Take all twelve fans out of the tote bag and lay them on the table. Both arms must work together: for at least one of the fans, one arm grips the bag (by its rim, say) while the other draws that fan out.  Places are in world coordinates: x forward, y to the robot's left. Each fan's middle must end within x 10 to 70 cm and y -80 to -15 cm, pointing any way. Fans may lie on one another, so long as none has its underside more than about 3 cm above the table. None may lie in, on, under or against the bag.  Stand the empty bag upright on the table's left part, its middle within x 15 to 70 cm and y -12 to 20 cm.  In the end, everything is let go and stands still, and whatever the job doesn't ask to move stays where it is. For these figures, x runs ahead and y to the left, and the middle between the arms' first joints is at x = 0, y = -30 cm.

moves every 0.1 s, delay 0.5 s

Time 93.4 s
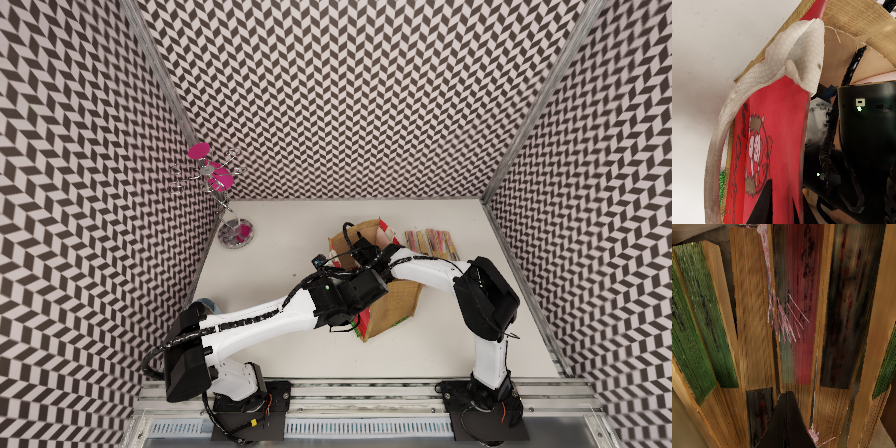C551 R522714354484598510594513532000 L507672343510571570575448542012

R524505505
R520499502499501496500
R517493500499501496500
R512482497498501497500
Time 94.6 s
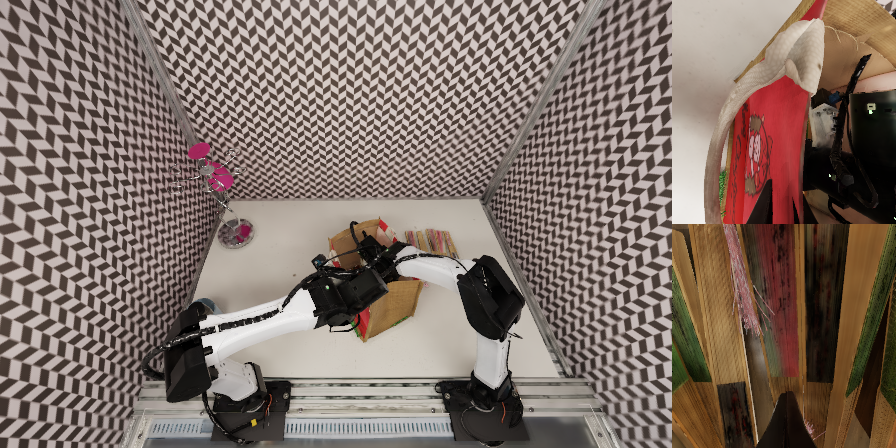C551 R526713354481598506593516533000 L507672343510571570575448542012

R492486500500501506500
R493486500501501505500
R494486500501501505500
R495487500501501504500
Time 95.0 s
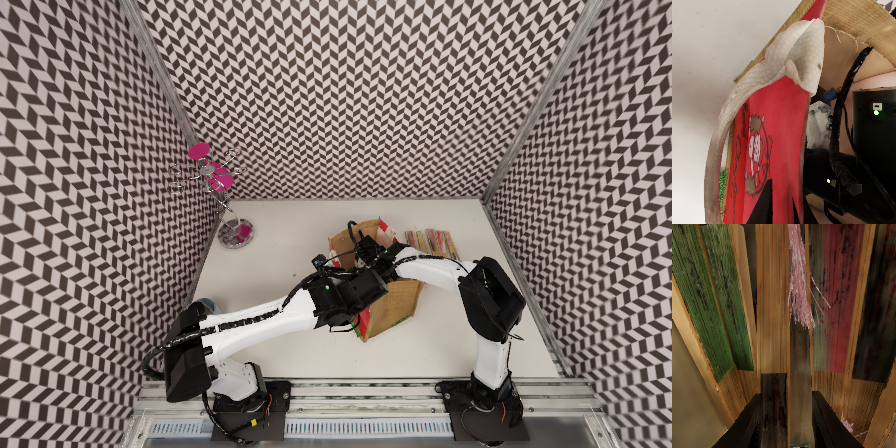C551 R520711351472596502591526534035 L507672343510571570575448542012

R496490500501501503500
R497495500
hold
hold
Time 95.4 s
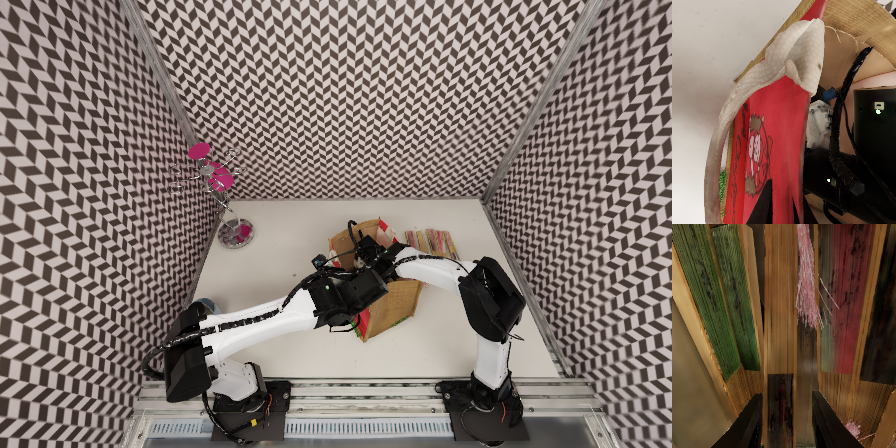C551 R519711351470595502590528533035 L507673343510571570575448542012

hold
hold
R498500499
R497500497
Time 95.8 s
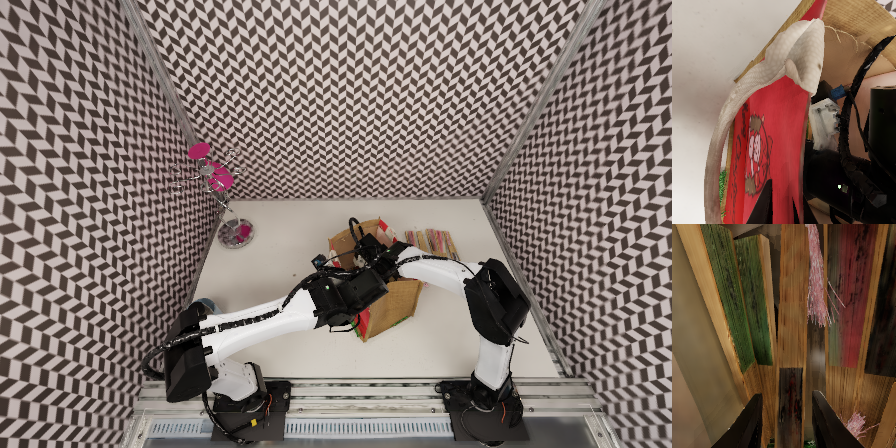C551 R518708351467595503590530533035 L507673343510571570575448542012

R496501494500500501500
R496503494
R498510496
R501518496
R502524497
R502528498
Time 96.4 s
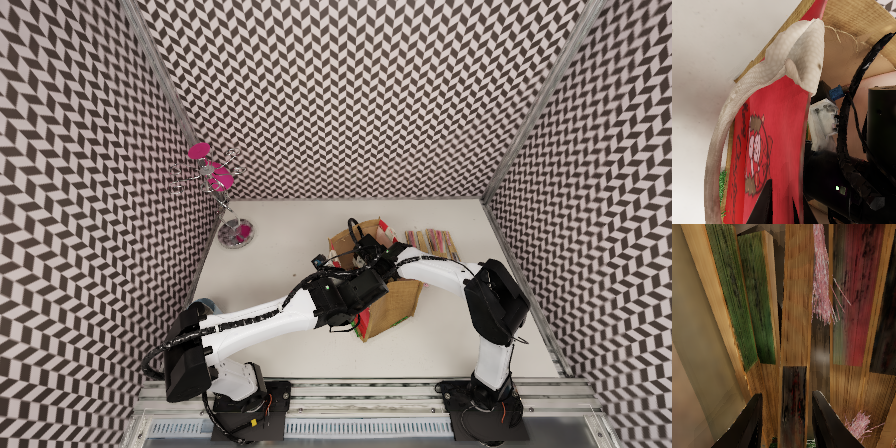C551 R517708350467594503590530533035 L507673343510571570575448542012

R501526499
R501525499
R502521498
R503518497498501498500
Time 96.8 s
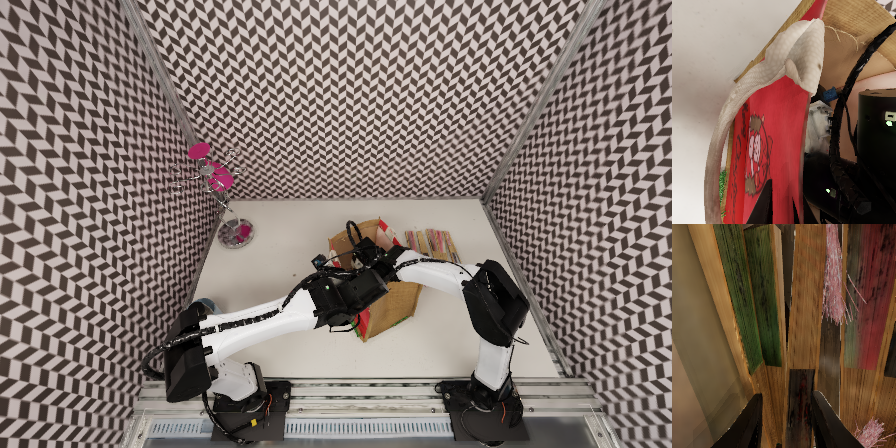C551 R517710349466594504589531533035 L507673343510571570575448542012

R503516496497501498500
R504516496497500497500
R504515495497500497500
R504515495497500497500
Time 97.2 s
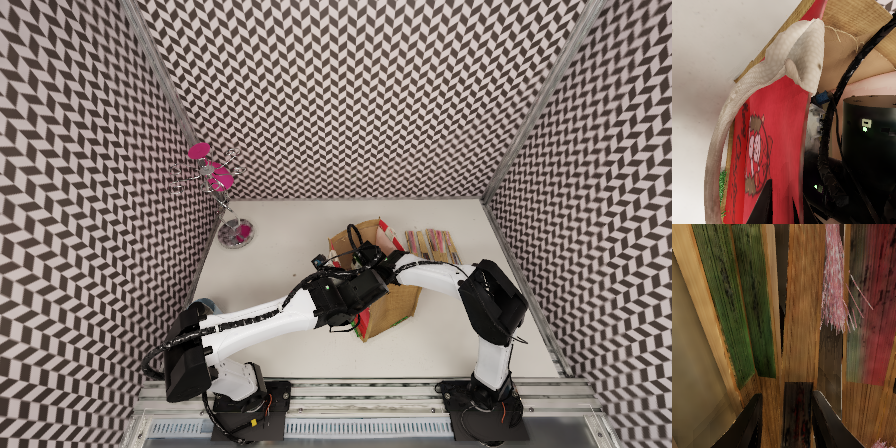C551 R516713349465593505589532533035 L507673343510571570575448542012

R505515495497500497500
R505515495497500497500
R505514495497500497500
R506514495497500496500
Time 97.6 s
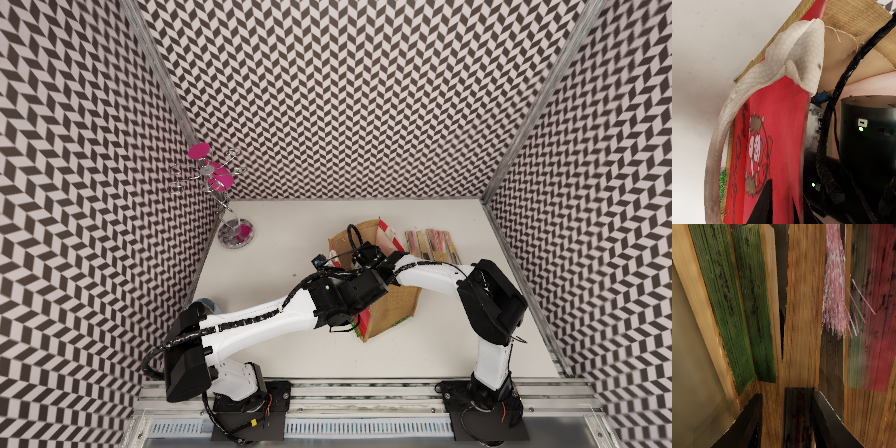C551 R515714350464593506589532533035 L507673343510571570575448542012

R506514495497500496500
R507514495497500496500
R507514495497500496500
R505510496497500496500
R504506497497500496500
